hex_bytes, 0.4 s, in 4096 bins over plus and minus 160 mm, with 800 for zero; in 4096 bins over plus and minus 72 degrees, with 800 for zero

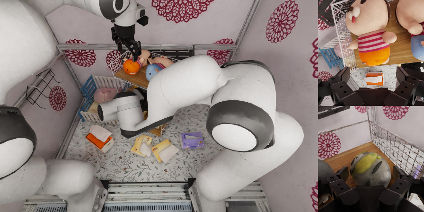R -11 597 536, 67 46 59, 61 12 -78, 82. L -139 334 583, -12 97 19, 77 21 -60, 85. Camera 878, 1 76 65, 100 -1 0

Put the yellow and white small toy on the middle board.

7A38135848038067FF082800800800800800800000
